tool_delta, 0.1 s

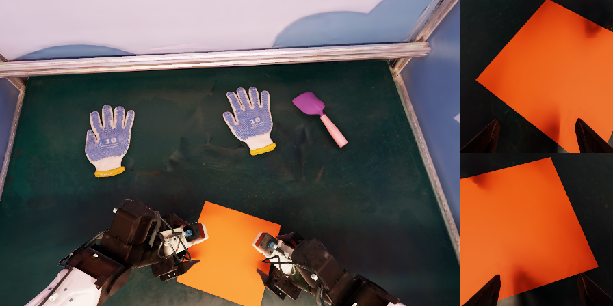R 98 723 49, -52 78 36, 57 0 82, 84. L -92 717 78, 62 76 20, 29 1 -96, 83. Camera 760, 0 92 39, 100 0 0

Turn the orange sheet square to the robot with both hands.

R513492503504504495499 L507508505493501505499
